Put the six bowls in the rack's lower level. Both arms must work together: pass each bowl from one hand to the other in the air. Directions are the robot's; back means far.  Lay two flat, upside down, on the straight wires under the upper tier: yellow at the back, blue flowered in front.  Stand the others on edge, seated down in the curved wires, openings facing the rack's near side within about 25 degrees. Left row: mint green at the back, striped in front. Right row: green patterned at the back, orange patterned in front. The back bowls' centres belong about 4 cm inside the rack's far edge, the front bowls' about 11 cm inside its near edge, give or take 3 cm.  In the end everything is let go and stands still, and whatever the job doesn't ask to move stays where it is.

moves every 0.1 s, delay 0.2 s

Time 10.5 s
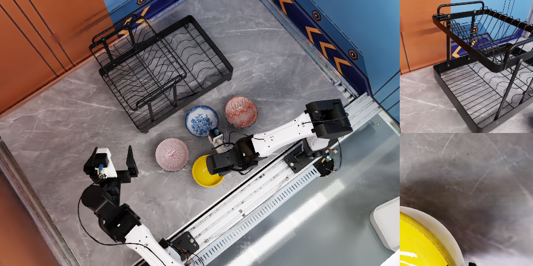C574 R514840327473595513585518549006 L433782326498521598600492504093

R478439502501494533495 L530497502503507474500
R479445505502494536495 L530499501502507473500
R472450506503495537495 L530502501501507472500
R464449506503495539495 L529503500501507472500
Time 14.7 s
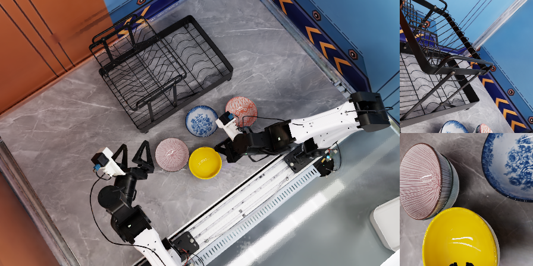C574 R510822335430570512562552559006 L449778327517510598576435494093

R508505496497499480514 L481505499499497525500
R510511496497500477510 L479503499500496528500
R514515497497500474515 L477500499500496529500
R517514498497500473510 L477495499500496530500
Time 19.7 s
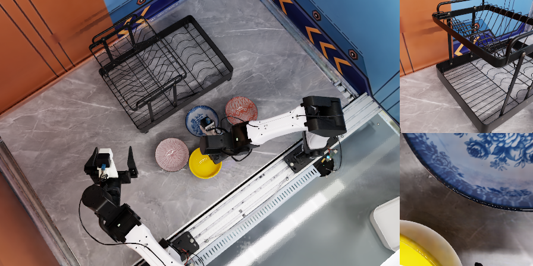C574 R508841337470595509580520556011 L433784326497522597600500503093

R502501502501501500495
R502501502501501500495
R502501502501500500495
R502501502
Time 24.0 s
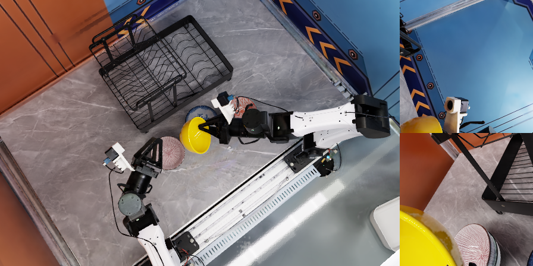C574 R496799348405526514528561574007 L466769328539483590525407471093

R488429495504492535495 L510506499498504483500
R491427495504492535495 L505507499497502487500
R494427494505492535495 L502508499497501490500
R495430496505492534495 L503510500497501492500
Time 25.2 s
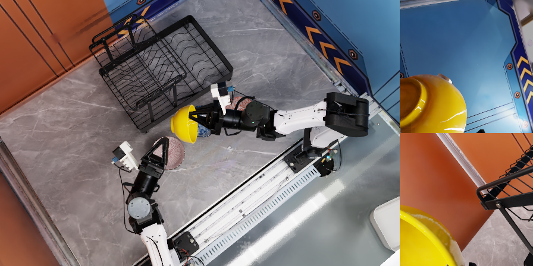C574 R487784353401486510499563578007 L472768328541474587502404471093

R501452494504495520495 L500502500
R502450493504495520495
R503450493504495519495
R503451493504495519495
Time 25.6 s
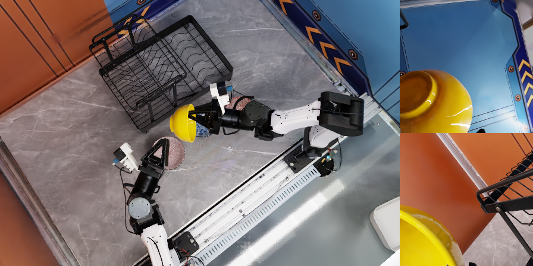C574 R486784354402484510497562578007 L471770328541475588499404473093

R503452493504495518495
R504456494504496517495
R505465495503497514495
R505477497502498510495
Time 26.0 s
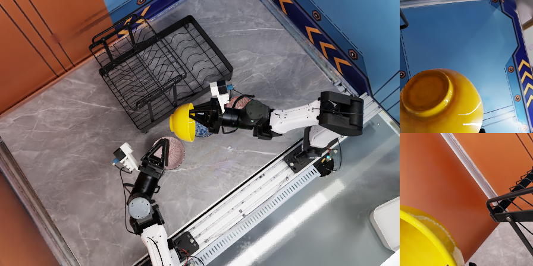C574 R485779353403478507492561579007 L471770328541475588499404473093

R504485499501499507495
R503491500500500504495
R501495501
hold
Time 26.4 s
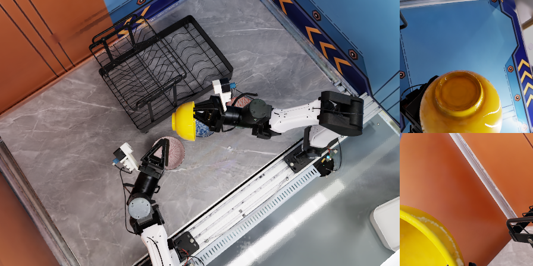C574 R486772352405468504484557580007 L471770328541475588500404473093

hold
hold
R500502501
R500502501
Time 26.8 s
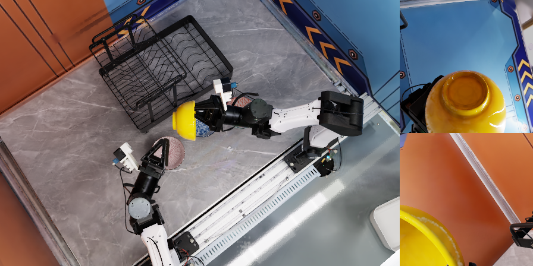C574 R486772352406467504483557580007 L471770328541475588499404473093

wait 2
R500502500
hold
R500502500
R500502500 L499499506500497500500
L498498511500494499500
L502494520500494499500
L504489527500493499500
L506483531501494500500
L504479528503495501500
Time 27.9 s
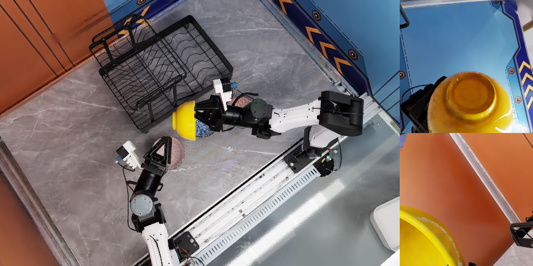C574 R486772352406468504484557580007 L474771332540476589498403475093

L500482520503495501500
L498486517502495501500
L499486515502496501500
L500485516502497501500
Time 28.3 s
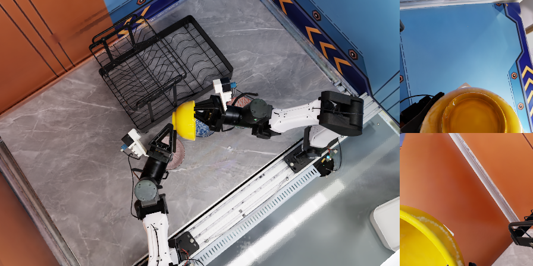C574 R486772352405468504484558580007 L476769339538476589498403475093

L499486512502498502500
L500487510502498502500
L501488509502498502500
L501488508502499501469
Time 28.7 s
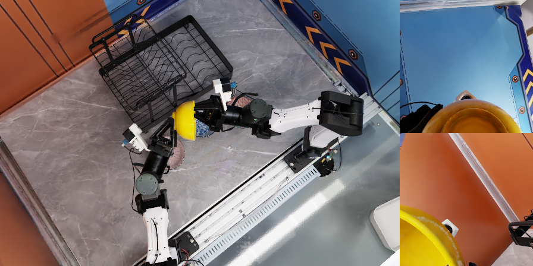C574 R486772352405468504484558580007 L477768342538476589498403475093

L499489506502498501469
L498489504502498501483
L499490503502499501500
L499490503502499502500
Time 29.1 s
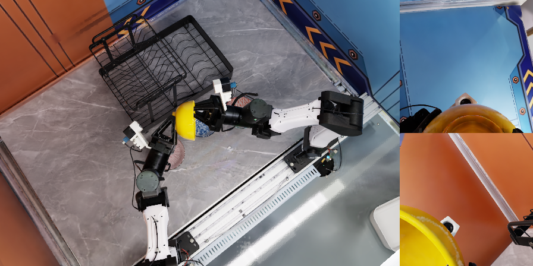C574 R486772352405468504484558580007 L477767343538476590498403475063

L499490503502499502500
L500492502502498501500
L502495502
L504499501500499500495
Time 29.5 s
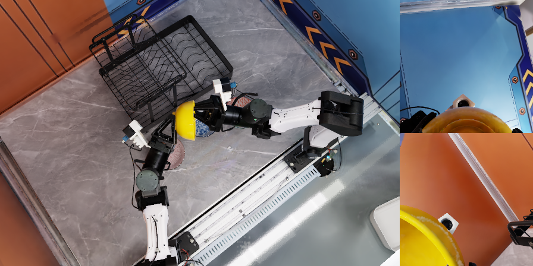C574 R486772352405468504484558580007 L477766344537475589499404474063

L506499500500500500495
L505498499
L505498498
L505498498
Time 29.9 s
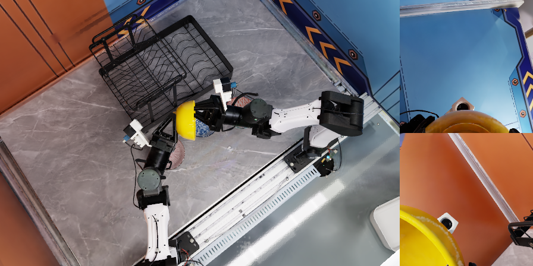C574 R486772352405468504484558580007 L478765345535475590499404474059

L505498497
L505498497
L505498497501502501470
L505498497501502501470
L506498497501503501480
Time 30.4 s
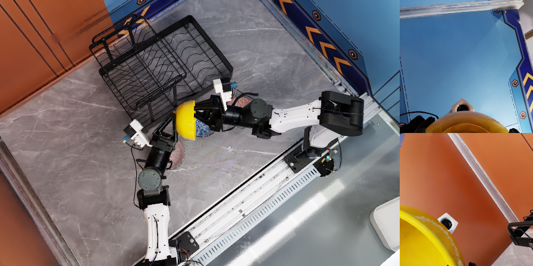C574 R487772352405468505484558580007 L478765345534475591499404474054

L505498497501502501479
L505498497501502501479
L505498497
L505499498
R499502500 L504499498
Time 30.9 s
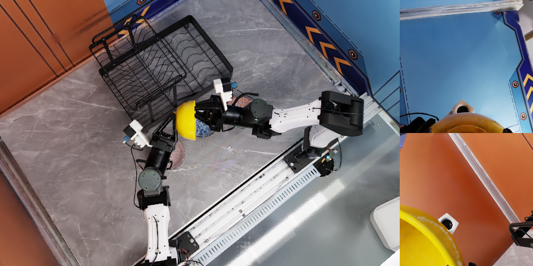C574 R487772352406467504483558580007 L478765345534475591500404473050

R499502500 L504500499
R499502500 L504500499
R499502501 L504500499
R499502501 L504500499
R499502500 L504500499
R499502500 L504500499
R499502500 L504500499
R499502501 L504500499
R499502500 L503500499
R499502501 L503500499
R499502500 L503500499
R499502500500500499521 L503500499
R499502500500500499521 L503500499
R499502501500500499516
R499502502 L490500502500496499490
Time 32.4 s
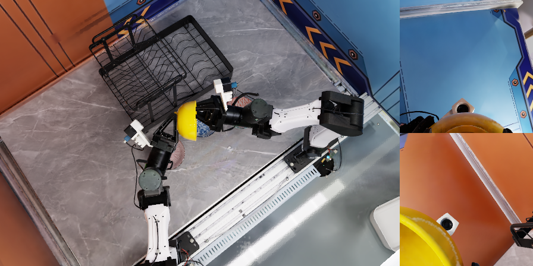C574 R487771351406467503483557580018 L480765344537475589500404473050

R499502502 L490500502500496499490
R499502502 L490499502500496499490
R499502502 L490500502500496499490
R499502502 L491499502500496499490
R505503501 L492499502500496499490
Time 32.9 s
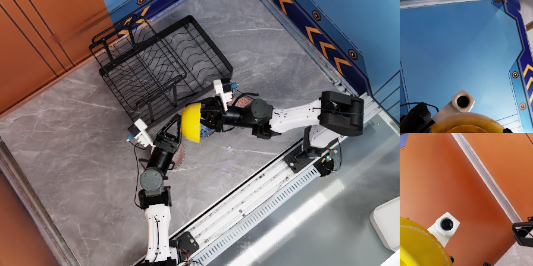C574 R487771351406467503483557580027 L481765344540475588500404473050

R511505501 L494499502500497499490
R519516501501501495500 L491497503501498503490
R525526501501502490500 L488495504502500507490
R520530500503502485506 L476487508505499512490
R511531498504502482506 L468478511508498517490
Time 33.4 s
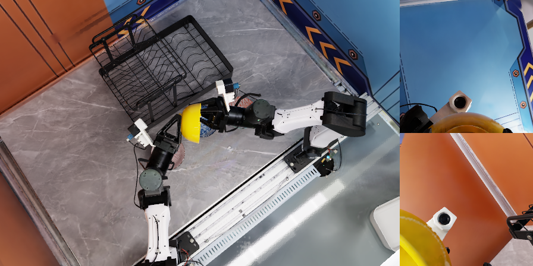C574 R490774352405470504485558580027 L481766344541476588500404474050

R503527497505501483500 L470476510508498516490
R500528496505501483500 L470478508508498517490
R499525495506500483500 L469481508507498517490
R498520494506500484500 L464481510507497518490
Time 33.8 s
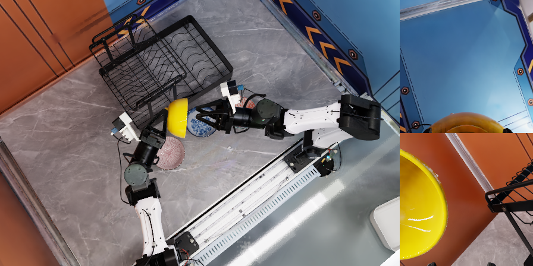C574 R494782352401486506497558581032 L471761347543476587512406468050

R498513494506500485506 L461482511508497518490
R498507493507499486506 L460483511508497519490
R498505493507499487500 L462486511507498518490
R499506494506499486500 L461490511507497518490
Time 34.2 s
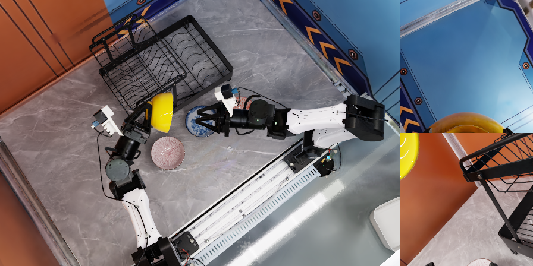C574 R494792352401508508512554583037 L457754350545477586530413461050

R498508494506499485500 L460493511508497519490
R499506494506499486500 L462497511507497518490
R499505494506499486505 L460503512507497518490
R499506494506499486500 L459506512506496518490
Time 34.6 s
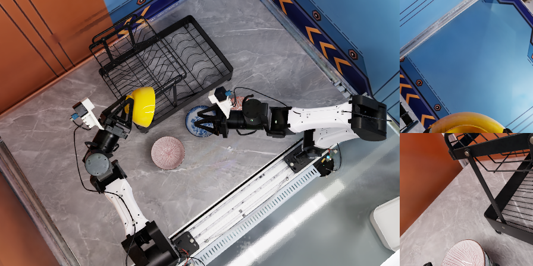C574 R493797352404525510521547585037 L445752353548479585545423455050

R498505495506499487500 L459509513506496517490
R498507495505499486500 L459514513506495516490
R497510495505499485500 L460519513506496516490
R497511495505499485500 L459522514506495516490
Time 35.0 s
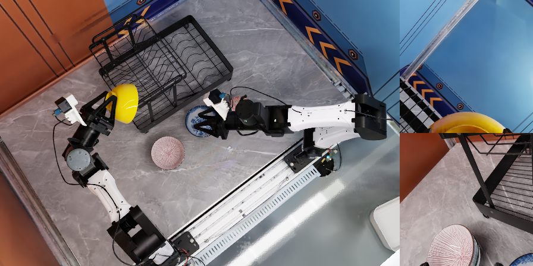C574 R494799352408537512528541587042 L434754355551482584557434451050

R498507495504499490500 L469515511504496511490
R498507495504499490500 L471517511504495511490
R498506495504499489500 L470519511505496511490
R495505495505499487500 L464526515505495513490
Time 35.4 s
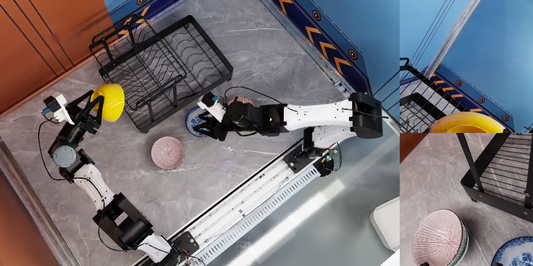C574 R494803351415551514534533588042 L424761358552485584567445449050

R496502496504498491500 L468524513503495508490
R498505496504498490500 L470527514503495508490
R499508495504499488500 L473526516504495510490
R497509494504499486500 L469531519506495512490
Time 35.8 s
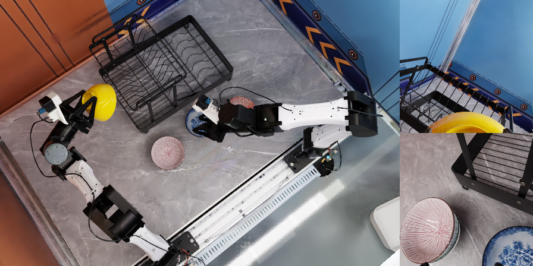C574 R494806351422561516538525589042 L417768361553488584573457447050

R497505494503499490500 L473526515503495507490
R499507496503499490500 L475530518503495507490
R500508496504499488500 L478530521504496508490
R498509495504499486500 L477534526505496510490
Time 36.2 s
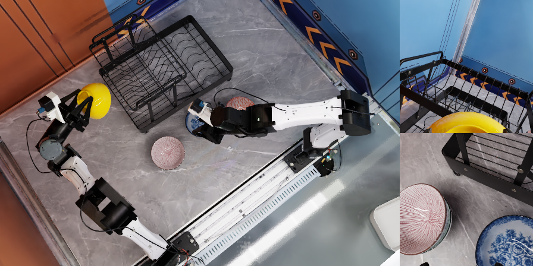C574 R494809351431570519542517589042 L411777365554490583578469446050

R498506495503498490500 L481529522503496505490
R500508496503499489500 L487532524502496505490
R501510496504499488500 L490531528503497506490
R499511495504499485500 L491534534504498508490
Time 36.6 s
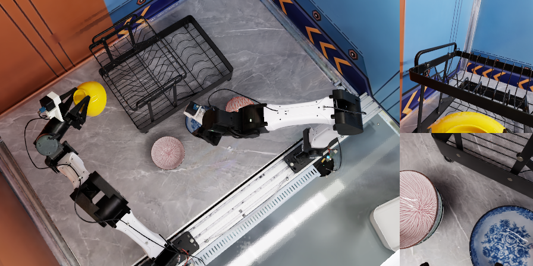C574 R494812350440577521544509589042 L406785369555491583581482445050

R500513494504499483500 L497540538503499507490
R502513495504500483500 L500542537502499505490
R504512496504500484500 L501537533501498504490
R505510496503500488500 L499526527501497502490
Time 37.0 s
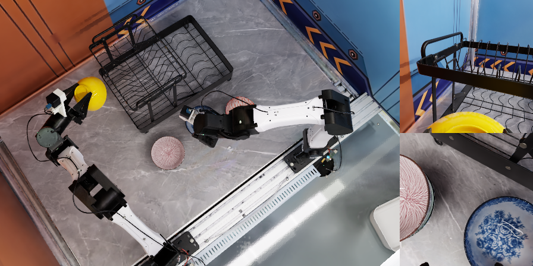C574 R494815350452584524544500590042 L406794377557492582582496442050

R505512497504500485500 L498520523500497500490
R504514497504501483500 L497517521499496499490
R502513496504501484500 L496516519498496497490
R504514496503501485500 L496515516497496496490
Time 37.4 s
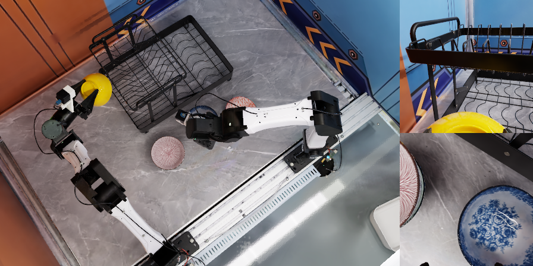C574 R494818349464589527543490590042 L408801383560493580580504440050

R505512496503501486500 L495512514496495495490
R503511496503501488500 L493510512496495495490
R502510496503501489500 L493508511496495494490
R502510495502500491500 L493508511496495494490
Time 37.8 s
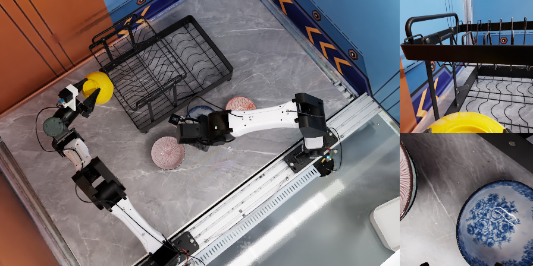C574 R493821349478593531542481589042 L409803384561494579579506439050

R499508496502500493500 L493507511496495494490
R499506496502500495500 L494508510496496494490
R500505496501500496500 L496507507496497495490
R501504496501500497500 L497506504497498497490
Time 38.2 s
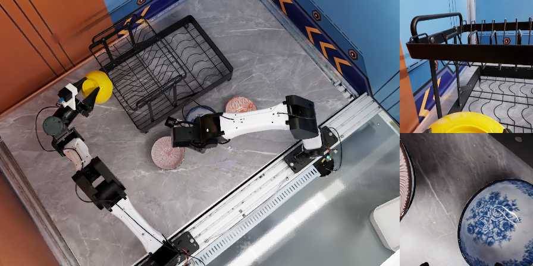C574 R493823349483593532540477589042 L408803385559493580581505441050

R502503496 L498503502
R501503496
R501503496
R501503497 L501499498
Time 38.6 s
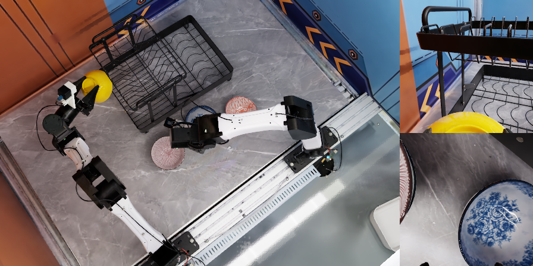C574 R493823348484593532540476588042 L407805387557493582582500443050

R501502499 L501498498
L501499498
L501499498
L501499498
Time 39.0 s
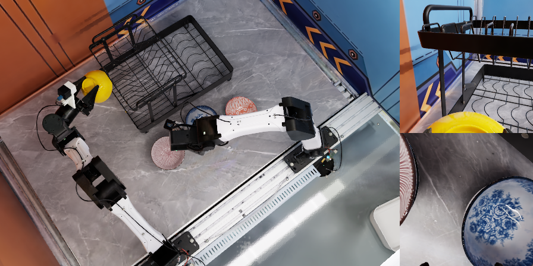C574 R493824348486593533539475588042 L407805387557494582582500443050

L501499499
L501499499
L501499499
R496504501500500501500 L505497502501502499490
R492508503500500503500 L508495505502502498490
R490518506 L516496514503504496490
R490526509 L524499523503506494490
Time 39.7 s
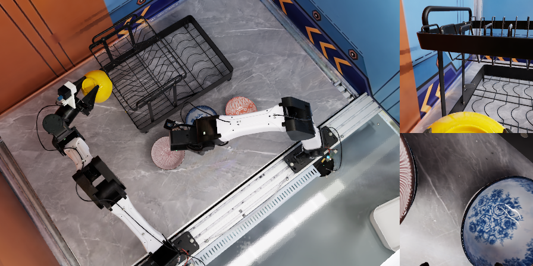C574 R493825348486593533540475588042 L407805387557493582582501443050

R495533511 L529502528503507493490
R498536513 L531504529502508492490
R498533512500499499500 L526504525503506492490
R497529509 L520504521503505493490
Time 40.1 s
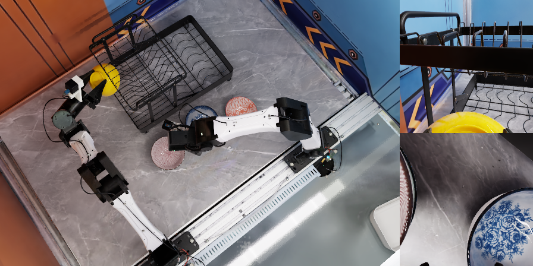C574 R491832350485593533541475588042 L416806395564488576576502435050

R498523507500498499500 L513507515502502493490
R502519505 L509510513501501494490
R503513504500498499472 L505515511500499495490
R503510503500499499472 L503518511500498497490
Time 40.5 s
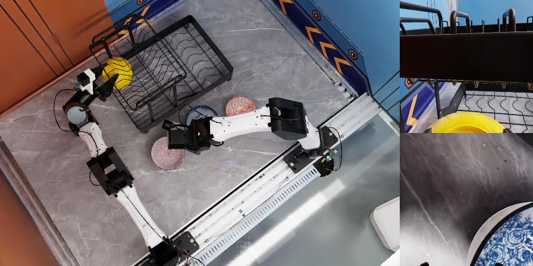C574 R490838351486593533541475588042 L423808400569485571572503430050

R503507503500499499485 L502521510497497498490
R503507503 L501523511496497500490
R503507502 L500524510494497501490
R503507502 L500522510492497502490
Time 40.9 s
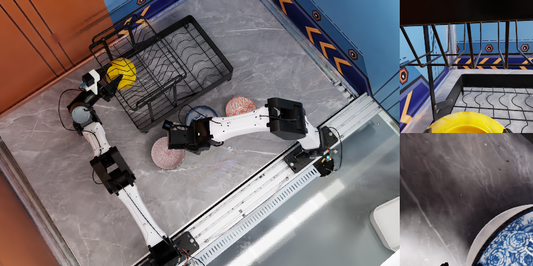C574 R490839352486593533541475588015 L425814401570485570571504430050

R503506502 L500513508494498501490
R502504501 L501500506495499503490
R501502500 L503496505496500505490
R501501500499500500486 L504498504494500505490
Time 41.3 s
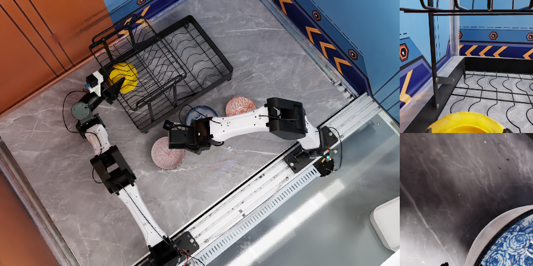C574 R490841352486593534540474588015 L425823403569490572572499431050

R501501499499500500486 L505500503494500505490
R501501499499500499495 L505501502494501504490
R501501498498500499495 L506501502494501504490
R501502498498500499495 L506502501494501504490
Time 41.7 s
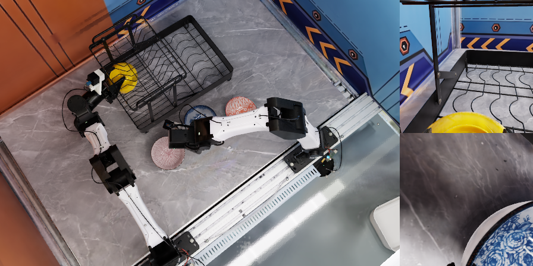C574 R490841353486593534540473588006 L425824404568496573573500432050

R501501498 L507502501493501504490
R501501498 L507502500494501504490
R501501498 L507500500494501503490
R501501498 L507498500496501502490
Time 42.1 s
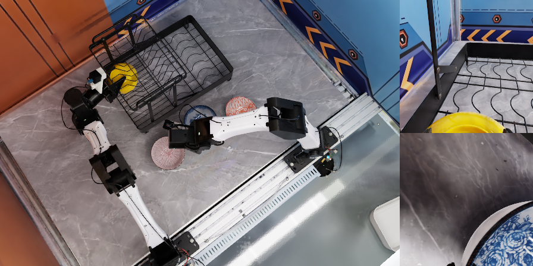C574 R490841353486593534540474588006 L425825405568503573573500432050

R501501498 L506496500497501502490
L505496500497501501490
L506496500
L505495500
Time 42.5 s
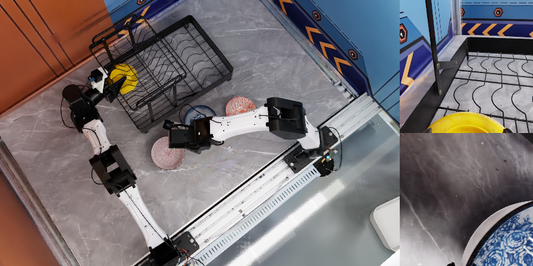C574 R490841353486593534540474588006 L426826405568506573573501432050

L505495500
L505495500
L505495500
L504495500
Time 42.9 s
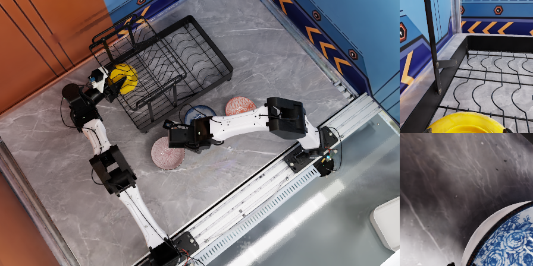C574 R490841353486593534540474588006 L426826405568507573573502432050

L503495500
L502495500
L500495500
L499495500
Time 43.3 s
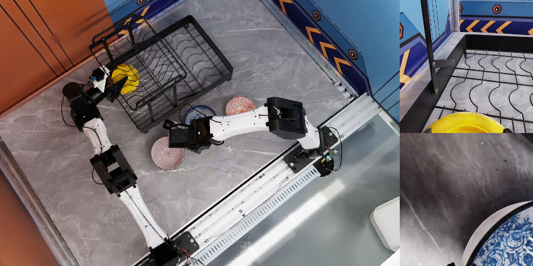C574 R490841353486593534540474588006 L427826405568508572573499431050

L499495500
L499495500
L499495500
L499495500
L499495500
L499495500
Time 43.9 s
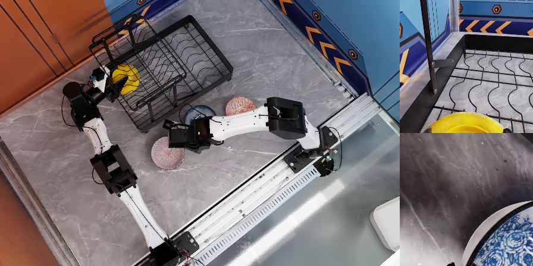C574 R490841353486593534540474588006 L427826405569508572573498431050

L499495500
L499496500
R503496500500500499495 L499496500502500501515
R507491500500500497495 L499496500502500501516
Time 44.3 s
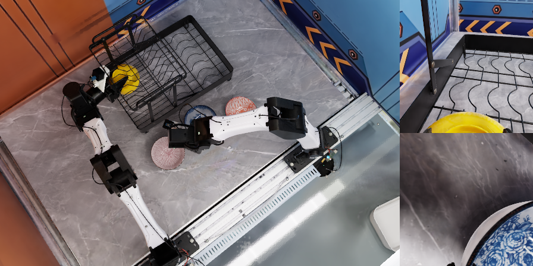C574 R490841353486593534540474588006 L427826405569508572573498431050

R505478498498500499495 L500496500502501501513
R502466497497501501495
R496454495494504507495 L497502495
R490443495492506514495 L494505490
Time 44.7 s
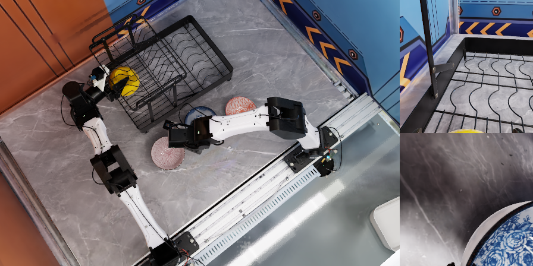C574 R491840351488595529539477589006 L427824405569508572572500431064

R487436496491508520495 L485503480499501499505
R486428498490510524495 L477502472499500499505
R486427501490511524495 L467499466499498500500
R486431502491511524495 L462497463499496500500
